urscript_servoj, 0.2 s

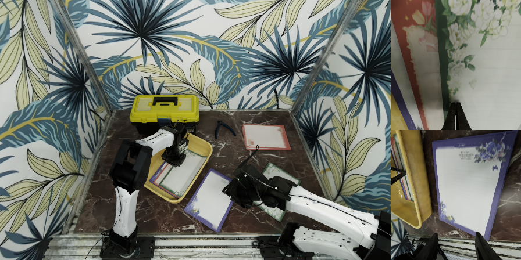R joints 50 62 42 -39 -4 82, 165 -86 126, 26 45 -86, -44 -73 -52, 46. L joints -24 120 85 -55 2 6, 351 142 22, -3 -4 -100, -50 -86 5, 0. Camera -112 55 883, 62 -1 -78, -1 -100 1
servoj([0.8773, 1.0798, 0.7286, -0.6744, -0.0694, 1.4346]) # right
rq_move(120) # right
servoj([-0.4163, 2.0873, 1.4800, -0.9546, 0.0377, 0.1019]) # left
rq_move(255) # left

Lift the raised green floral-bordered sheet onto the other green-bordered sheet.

servoj([0.8523, 1.3288, 0.9712, -0.7497, -0.0747, 1.4100]) # right
rq_move(116) # right
servoj([-0.4410, 2.0974, 1.4645, -0.9500, 0.1155, 0.0869]) # left
